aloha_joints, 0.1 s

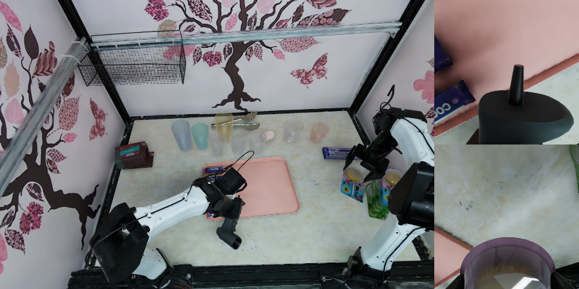R joints -15 107 96 -88 -9 23, 308 -359 151, -11 21 -97, -64 -76 -9, 68. L joints -49 83 52 -40 7 -32, 195 69 81, 14 -30 -94, -30 -92 24, 33. Camera -120 76 886, 60 5 -79, 2 -100 -5
[-0.853, 1.456, 0.911, -0.703, 0.119, -0.551, 0.36, -0.259, 1.872, 1.673, -1.534, -0.163, 0.403, 0.75]

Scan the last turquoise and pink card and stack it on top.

[-0.902, 1.504, 0.973, -0.755, 0.062, -0.471, 0.00, -0.345, 1.833, 1.698, -1.514, -0.077, 0.286, 0.62]
